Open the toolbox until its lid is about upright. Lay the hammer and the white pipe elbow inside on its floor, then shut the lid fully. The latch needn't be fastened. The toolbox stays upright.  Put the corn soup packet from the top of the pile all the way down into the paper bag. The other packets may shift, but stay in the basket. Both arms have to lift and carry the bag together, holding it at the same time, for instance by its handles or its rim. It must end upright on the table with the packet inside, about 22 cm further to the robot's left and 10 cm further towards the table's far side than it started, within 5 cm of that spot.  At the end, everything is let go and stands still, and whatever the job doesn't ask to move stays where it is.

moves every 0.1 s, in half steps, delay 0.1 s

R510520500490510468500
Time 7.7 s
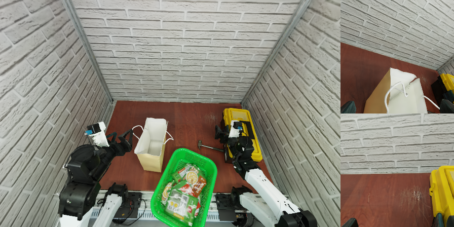C552 R580666363490514599599508509089 L452626327526521594587453486088

R520540498479520436500
R518544498475524418500
R520534500475524412500
R522522502477524414500
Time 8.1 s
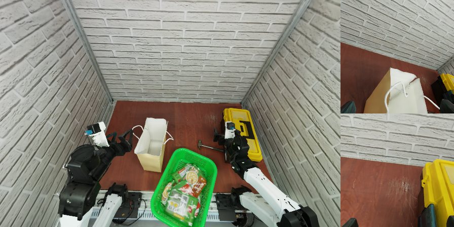C552 R580673363499524597598483505089 L452626327526521594587453486088

R524516504479524414500
R522514504479524416500
R522514504479526416500
R520510504481526418500
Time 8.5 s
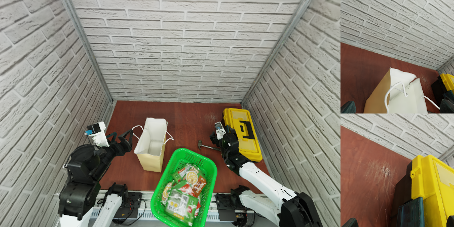C552 R580678363518532593583445503089 L452626327526521594587453486088

R518508504483526418500
R518506502483526418500
R516502502485524420500
R516498500485526422500
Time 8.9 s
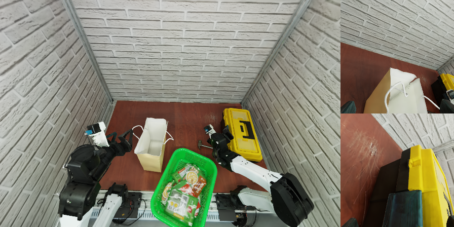C552 R581685364539533586553416508089 L452626327526521594587453486088

R514498498487526424500
R518500494485528422500
R520502490483532420500
R516510492481526434500
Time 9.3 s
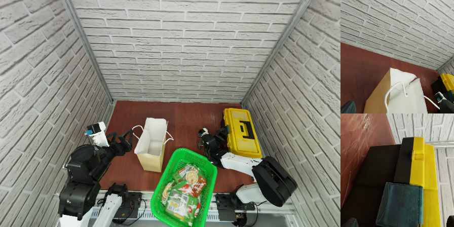C552 R582690363558523578517403516089 L452626327526521594587453486088

R506520494482520446500
R502506498490514468500
R498494498498510482500
R498482498504508492500
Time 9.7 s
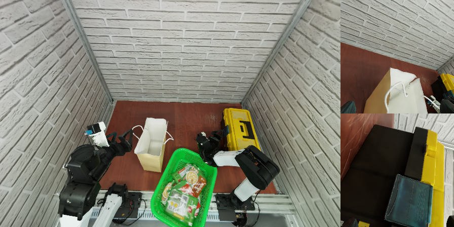C552 R584696363568515571493404528089 L452626327526521594587453486088

R498484500506506496500
R498488498504504496500
R498492498
R498494498
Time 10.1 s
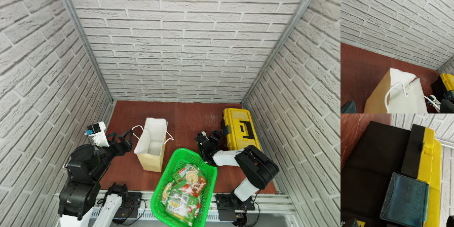C552 R584694363570513570491404527089 L452626327526521594587453486088

R498496500
hold
hold
hold
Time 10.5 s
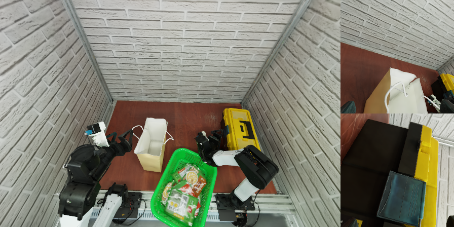C552 R584694363571512570491404526089 L452626327526521594587453486088

hold
R514498512504498504500
R530494524508496506500
R548496528504496504500
R562500527498496500500
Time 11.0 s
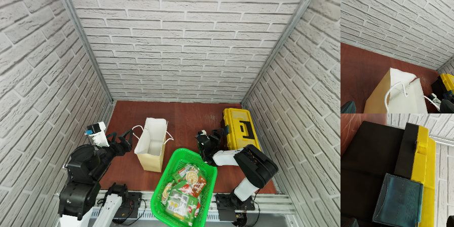C552 R586693364571511570492403523089 L452626327526521594587453486088

R542494518496496500500
R522492508498496502500
R506494500
R504496500
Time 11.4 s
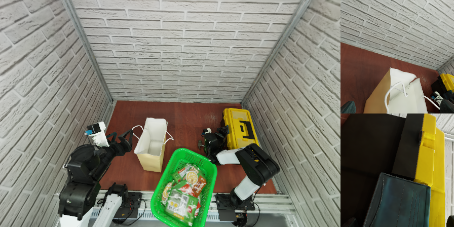C552 R593692367573511568492403524089 L452626327526521594587453486088

R504496498
R504498498
R504498498
R504498498
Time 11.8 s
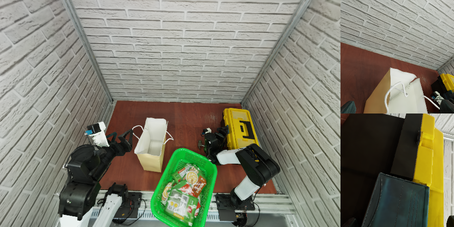C552 R593692367572511568492403524089 L452626327526521594587453486088

R504500498
R502504498
R504504498
R504502500
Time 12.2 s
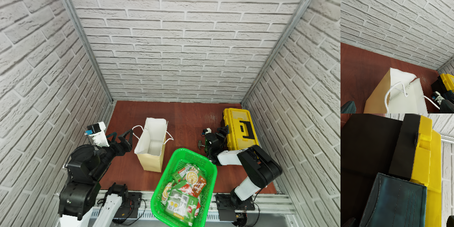C552 R592691367571512570492403524089 L452626327526521594587453486088

hold
hold
hold
hold
R500498500502502500485
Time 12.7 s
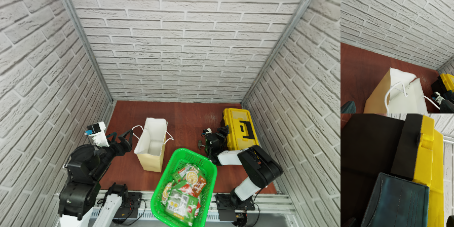C552 R593692367571512570492403524089 L452626327526521594587453486088

R498498500502502500485
R492498502502502500491
R486494502
R480494504
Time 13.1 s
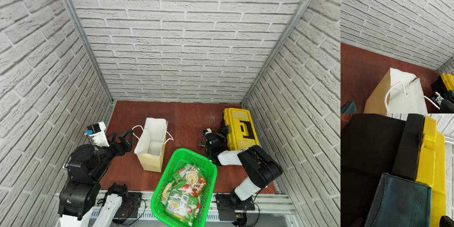C552 R593692366571512570492404525074 L452626327526521594587453486088

R476494504
R472494506504502502493
R476494506504502502493
R482494504504504500490
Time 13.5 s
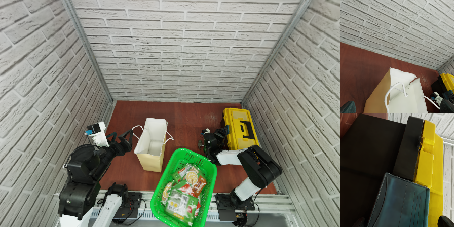C552 R591692367570513570492404526069 L452626327526521594587453486088

R484492504506504500493
R486490504506504502500
R488490506506504502500
R490492506506502502500
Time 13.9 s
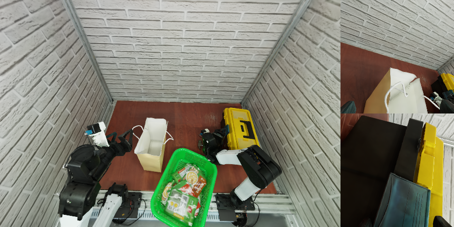C552 R589692366570513570492404527061 L452626327526521594587453486088

R490492504508502502500
R490490506508502502500
R490490504508502502500
R492492504506502502500
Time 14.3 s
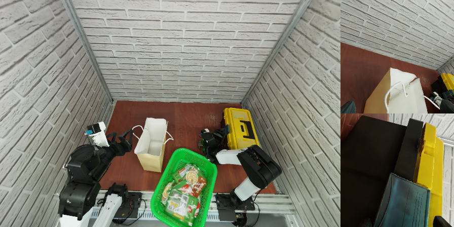C552 R589692366571513570492404527061 L452626327526521594587453486088

R494492504506502502500
R496494504506502502500
R498496504
R500496502
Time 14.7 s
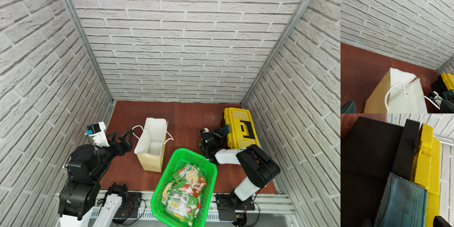C552 R588691367571512569492404525061 L452626327526521594587453486088

hold
hold
hold
hold
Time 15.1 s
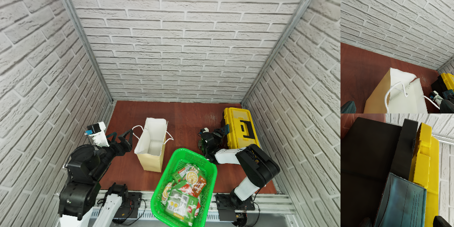C552 R588691367571511569492403524061 L452626327526521594587453486088

R496494500496498498500
R492490500494498498500
R486478500494498496500
R484466498496498498500
R488456496496498498500
R494452494
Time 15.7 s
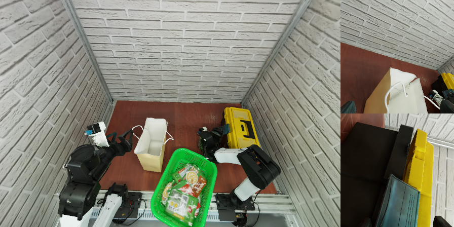C552 R585688368570512570492403525061 L452626327526521594587453486088

R500456492494498496500
R502462492492498496500
R512462486490496504500
R520456482488496512500
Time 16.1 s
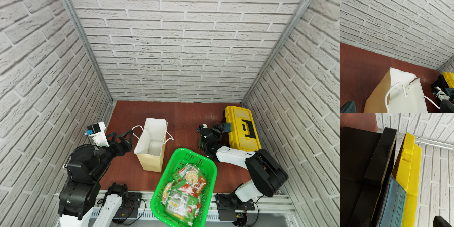C552 R584680369568512572494403523061 L452626327526521594587453486088

R530442480490496520500
R536438482490496524500
R544446484486496524500
R546448486484494526500
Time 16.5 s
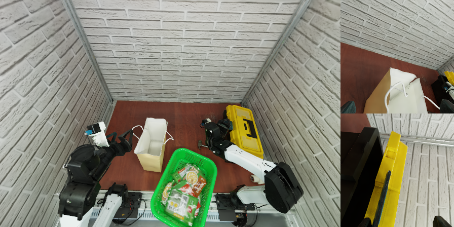C552 R586666368565518574505402519061 L452626327526521594587453486088

R554446484486494528500
R560442481488492532500
R566444481490492534500
R568448481490490534500
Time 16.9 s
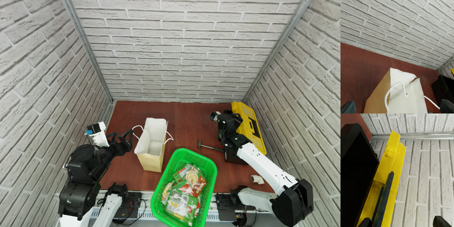C552 R595653367561527575521404518061 L452626327526521594587453486088

R570458481490488534500
R568464483490484536500
R570472483492482538500
R568478483492482538500
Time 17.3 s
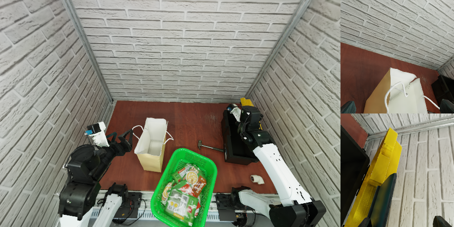C552 R610641365556535575537409515061 L452626327526521594587453486088

R566488483494480540493
R564496485496478540493
R562508489496476540490
R560516495496474542493
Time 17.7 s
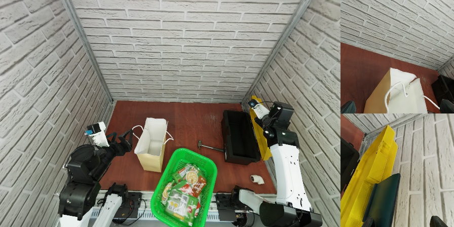C552 R628633362549541576553416511053 L452626327526521594587453486088

R558520493496482534493
R556520491498492526500
R522522496496492518500
R498522500494490512500
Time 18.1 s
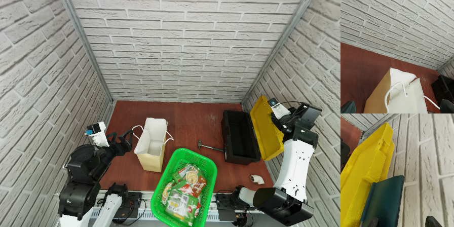C552 R643632359545546577563423509045 L452626327526521594587453486088

R484522502494488510500
R484524500494490510500
R486526500492490508500
R486526500492492508500
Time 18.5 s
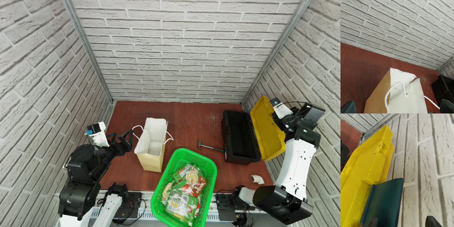C552 R643632360543545578564424509045 L452626327526521594587453486088

R490524498492494508500
R494522498494496506500
R498516498496498504500
R500510498
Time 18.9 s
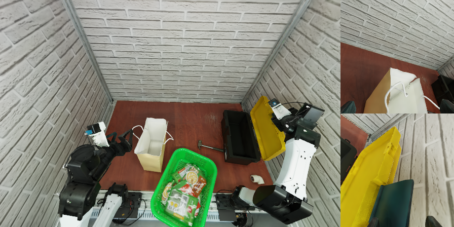C552 R641634360539548578566426513045 L452626327526521594587453486088

R500508498
R500506498
R502506498
R502506498
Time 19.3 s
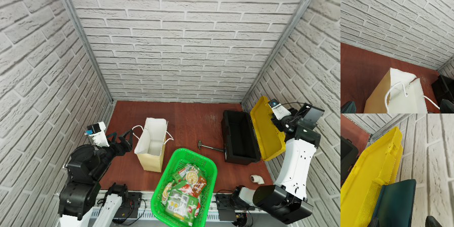C552 R641635360539549578566426513045 L452626327526521594587453486088

R502502500
R500500500
hold
hold
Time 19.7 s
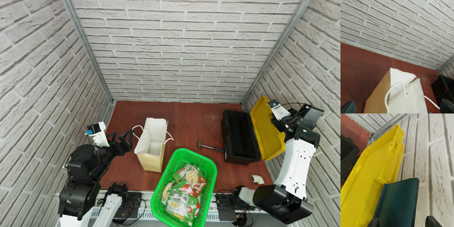C552 R641636360539550578567427514045 L452626327526521594587453486088

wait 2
R474482462496498502500
R447466424490498506500
R417474421484486508500
R399480435480474508500
R388538475472460512500
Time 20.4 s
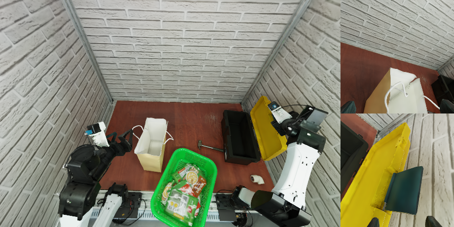C552 R635632352536554576568429518045 L452626327526521594587453486088

R380590507462452518500
R374622521458450522500
R376630523456452524500
R376628521460454524500
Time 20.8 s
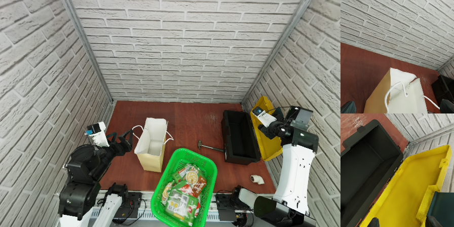C552 R617643352514568572565439545045 L452626327526521594587453486088

R376620521462456522500
R374620517464456522500
R374616519466456522500
R376618517466458522500
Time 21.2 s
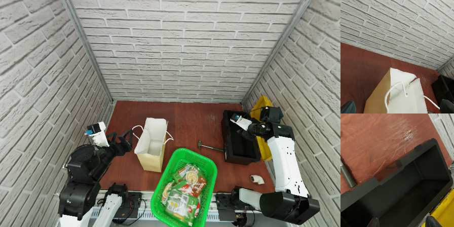C552 R597664356490582556556458571045 L452626327526521594587453486088

R378618517468458524500
R378618517470458526500
R380620515474456528500
R398632501466462526500
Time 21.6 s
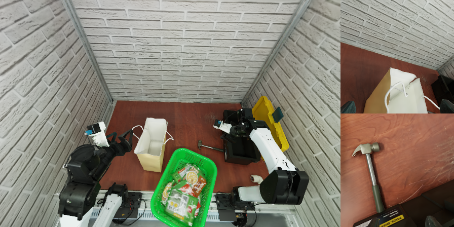C552 R579684358471589535542479588045 L452626327526521594587453486088

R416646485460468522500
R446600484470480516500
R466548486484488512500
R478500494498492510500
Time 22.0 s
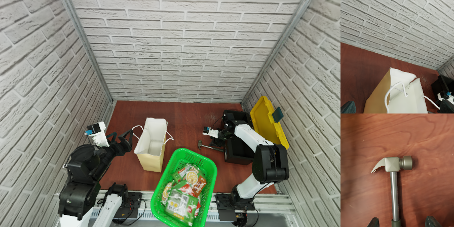C552 R569706357461591512530500595045 L452626327526521594587453486088

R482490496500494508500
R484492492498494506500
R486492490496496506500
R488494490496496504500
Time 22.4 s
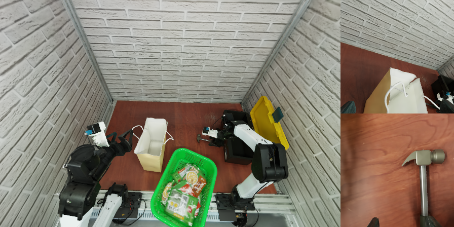C552 R568706358459590513529500596045 L452626327526521594587453486088

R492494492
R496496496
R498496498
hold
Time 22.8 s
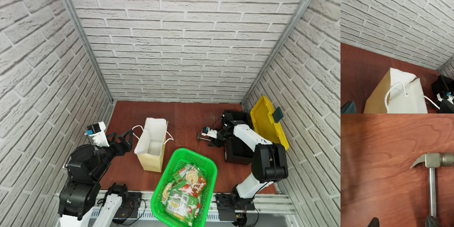C552 R567706357457590511528501596045 L452626327526521594587453486088

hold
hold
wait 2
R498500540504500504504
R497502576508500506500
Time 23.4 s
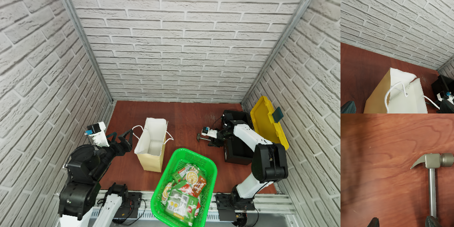C552 R566705357457590511527502596046 L452626327526521594587453486088

R495524592508500506500
R497552582
R494580544498502500495
R492594520496502500495
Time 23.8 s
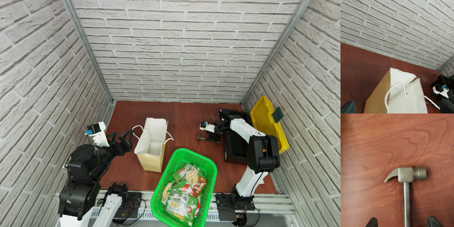C552 R565708369455588513527500596048 L452626327526521594587453486088

R490586510
R488580502
R490562504
R494546504
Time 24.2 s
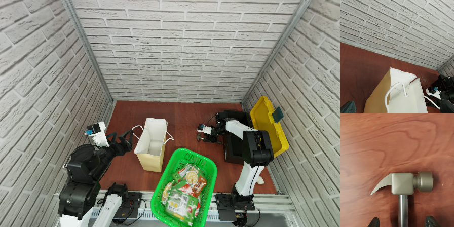C552 R563719371455589512526500597044 L452626327526521594587453486088

R498532502498504500478
R500528496496504500478
R502528492494502498489
R502528490494502498500
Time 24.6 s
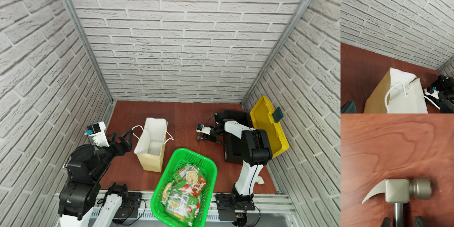C552 R562720372455588514526498597023 L452626327526521594587453486088

R502528490494502498500
R504526490494502498500
R504524490494502498477
R504516492496502498477
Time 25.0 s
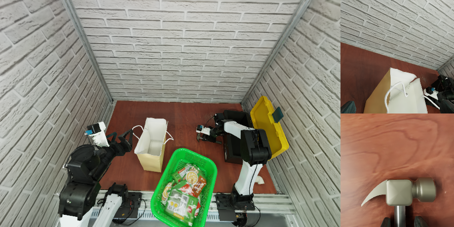C552 R562722372455588512526500597017 L452626327526521594587453486088

R504508498498502498490
R504508498498502498490
R504508498498502498490
R488464500
R476422504496504498490
R464376508494512496490
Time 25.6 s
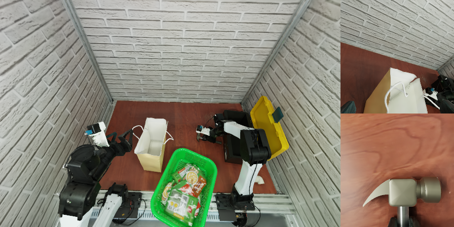C552 R562722371455589511527502596011 L452626327526521594587453486088

R458334516498520496490
R474324512502544490490
R494330498500566486490
R534352476498580484490
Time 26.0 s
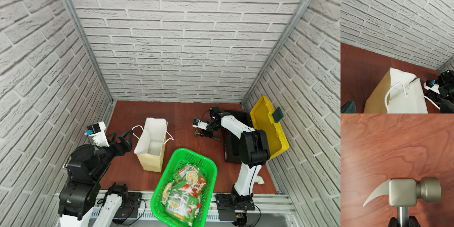C552 R556708373461592511538505592011 L452626327526521594587453486088

R568372463498588486490
R608388465506592490490
R632396465514592494490
R660410475518592496490
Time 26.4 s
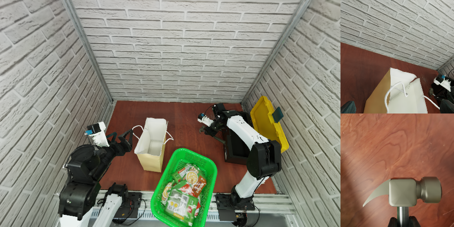C552 R564694367475595520571504570011 L452626327526521594587453486088

R668416486522592498490
R670422500526590500490
R670424506528588500490
R670430508530582498490
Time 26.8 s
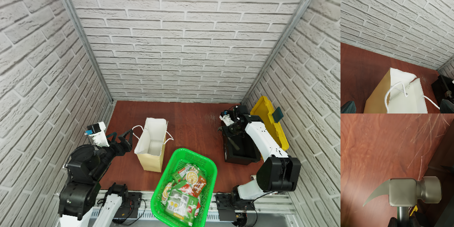C552 R590687363490594532596501528011 L452626327526521594587453486088

R668434510530578496490
R614440511528552496490
R560442515526528494490
R518442520524508494490
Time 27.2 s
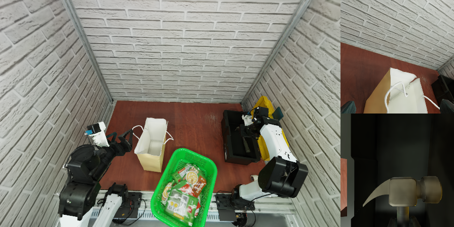C552 R614685361504593536599500489011 L452626327526521594587453486088

R506444520522502494490
R506444518522500492490
R506444518522498492490
R506448518520498492490
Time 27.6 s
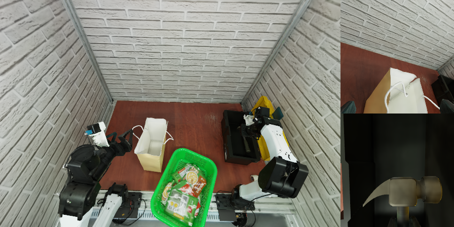C552 R615684362505593538599500486011 L452626327526521594587453486088

R504456516516498494490
R504472514510498496490
R504486510506498498490
R502496504
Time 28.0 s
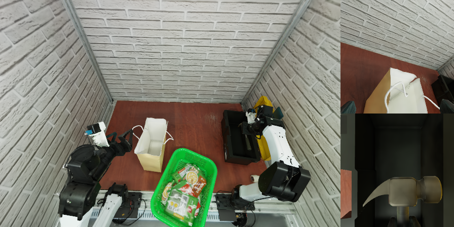C552 R615679364507589544599499486011 L452626327526521594587453486088

hold
hold
R504546508500502500490
R508590514502504498490
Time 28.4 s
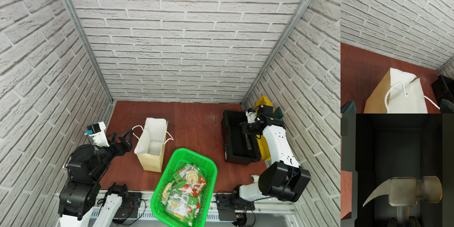C552 R615679364507589545599498487011 L452626327526521594587453486088

R506624510
R502632504
R504618510
R506614516
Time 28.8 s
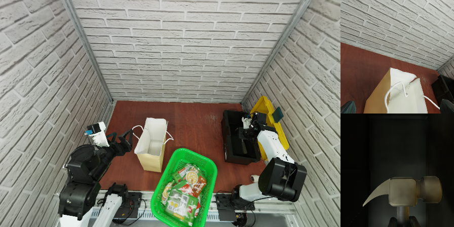C552 R616694364508589545599498487011 L452626327526521594587453486088

R506618512
R504622506
R502606502
R502588502
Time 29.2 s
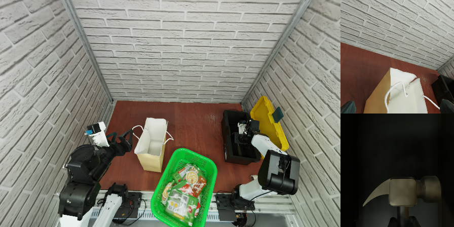C552 R616710365508589545599498487011 L452626327526521594587453486088

R502560504500504502490
R500546502
R498538496
R496536488494504504490
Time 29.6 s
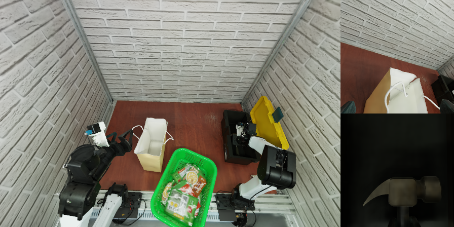C552 R617716367509587548599497487011 L452626327526521594587453486088

R494538482490502504490
R494538480490502504490
R494540478488502504490
R494538478488502504490
